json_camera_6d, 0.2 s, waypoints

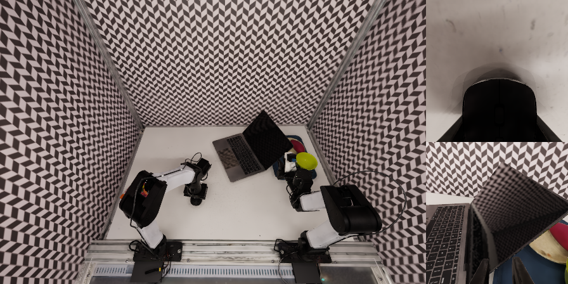R 344 93 882, -13 -64 76, 99 -17 3, 22. L -81 274 886, 2 64 77, 98 13 -13, 58. Camera 874, -3 -63 -78
{"right": {"position": [0.344, 0.093, 0.882], "rotation": [-0.111, -0.754, -0.648, 0.986, -0.166, 0.025], "gripper": 0.022}, "left": {"position": [-0.081, 0.274, 0.886], "rotation": [0.182, -0.757, 0.628, 0.983, 0.127, -0.132], "gripper": 0.058}}

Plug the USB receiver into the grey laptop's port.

{"right": {"position": [0.307, 0.082, 0.886], "rotation": [-0.292, -0.676, -0.676, 0.909, -0.415, 0.023], "gripper": 0.021}, "left": {"position": [-0.081, 0.264, 0.874], "rotation": [0.180, -0.757, 0.628, 0.983, 0.122, -0.135], "gripper": 0.017}}
